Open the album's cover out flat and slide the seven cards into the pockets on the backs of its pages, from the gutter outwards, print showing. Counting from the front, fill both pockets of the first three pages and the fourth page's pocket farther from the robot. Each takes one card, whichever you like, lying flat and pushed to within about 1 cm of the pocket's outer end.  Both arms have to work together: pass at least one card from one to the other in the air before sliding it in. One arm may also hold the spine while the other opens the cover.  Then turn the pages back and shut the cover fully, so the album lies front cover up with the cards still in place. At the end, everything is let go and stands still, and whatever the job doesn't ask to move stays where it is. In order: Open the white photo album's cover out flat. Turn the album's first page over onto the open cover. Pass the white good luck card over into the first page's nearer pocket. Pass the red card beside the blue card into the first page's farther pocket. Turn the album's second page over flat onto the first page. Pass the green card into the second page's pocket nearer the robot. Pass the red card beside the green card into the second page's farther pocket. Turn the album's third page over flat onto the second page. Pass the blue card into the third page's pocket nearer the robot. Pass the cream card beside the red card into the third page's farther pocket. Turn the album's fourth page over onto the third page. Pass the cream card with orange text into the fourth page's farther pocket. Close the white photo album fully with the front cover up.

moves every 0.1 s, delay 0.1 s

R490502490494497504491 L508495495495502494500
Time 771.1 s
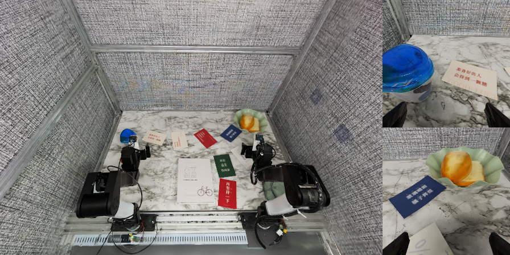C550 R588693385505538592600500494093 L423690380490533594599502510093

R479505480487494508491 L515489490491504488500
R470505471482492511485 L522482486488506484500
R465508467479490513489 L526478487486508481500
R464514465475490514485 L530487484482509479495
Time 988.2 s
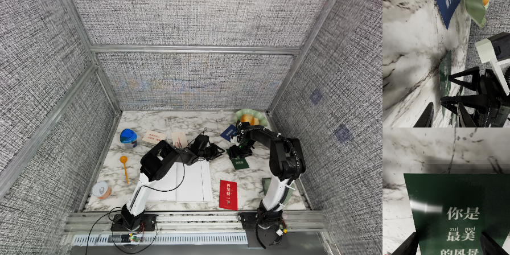C550 R567709370480598496595520523071 L547702375589540524539408508029

R501507492493498508495 L509520498497499502500
R501505493493498509495 L510518499497499502500
R502507493494499507495 L508518498497499502500
R501508493494499505495 L507518497497499502500
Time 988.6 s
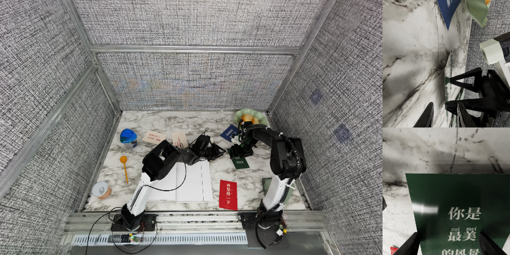C550 R567708370473596494593528523068 L549703375589540524539408507029

R501510493495498503495 L504519496497499503500
R501510493495498502495 L504519497497498503500
R502510493495498502495 L504518497497498503500
R502511493495499502495 L504518497497499503500
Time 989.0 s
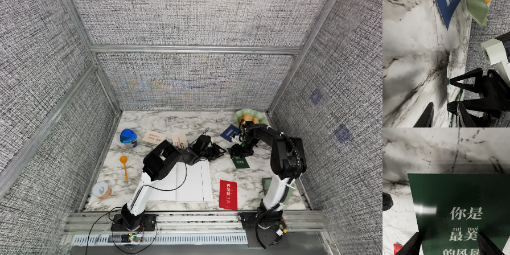C550 R567707370472596493593529523064 L550703375589540523539408507029

R502511493495499501495 L503516496497499502500
R502511493495499501495 L501510498
R503511493495499501495 L500503500
R503512493495499501509
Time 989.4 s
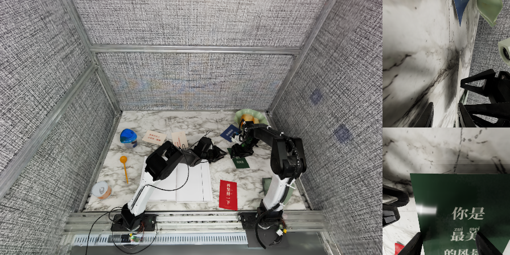C550 R566707370471595493593530523061 L551708374588542523541409510029

R503512493495499500500
R503512493495499500500
R503512493495499500500
R503512493496499500506 L508499503500502500500
R503512493495499500500 L517498507500503500500
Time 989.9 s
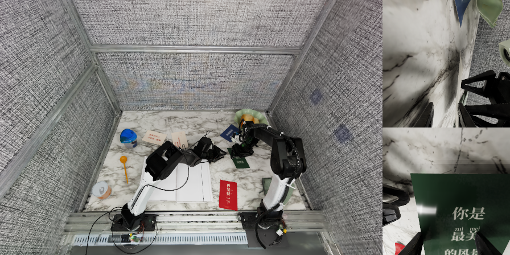C550 R566707370471595493593530523061 L551708374588543523541409511029

R503512493495499500500 L524499508500503500500
R504512493495499500500 L525502505
R504512493496499500500 L519506499499502502500
R504512493496499500500 L514508498498501502500
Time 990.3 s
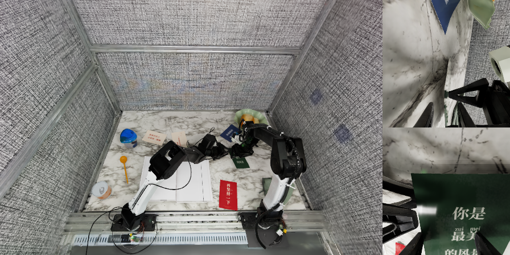C550 R566707370471595493592530523060 L558705378589540522539408508029

R504512493495499500500 L507508499498500502480
R504512493495499500500 L503506501498500502480
R504512493496499500500 L501504500499500502482
R504512493496499500500 L501503499499500501493
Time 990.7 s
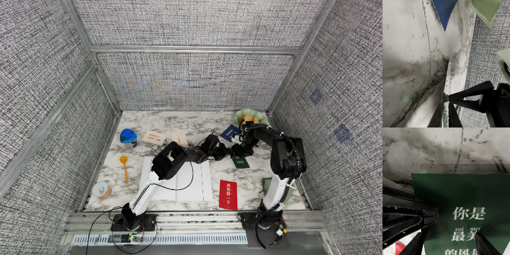C550 R566707370471595493592530523060 L561707378588541522540409509002

R504512493495499500500 L500503499
R504513493495499500500 L500504499
R504513493496499499500 L500503499
R504513493496499499500 L500503499
R504513493496499499500 L500503499
R506504494496499499514 L500503499
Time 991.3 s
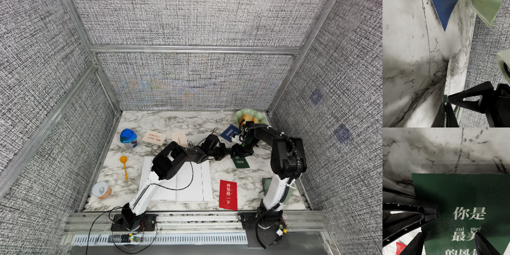C550 R566707370470595493592531523059 L561707378588541522540409509002

R507496494496499499511 L500503499
R511482496496499499514 L498498499
R513469497496499499507 L495495497
R512463499497498499505 L491483496
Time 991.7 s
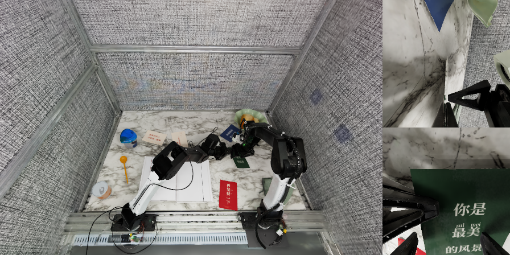C550 R567704369470595491592531522074 L562705378589540521539408509001

R511464497498498499500 L488470495
R515465485498503505500 L488471496
R521463477499508510500 L490475497
R518467479500508510500 L493478500
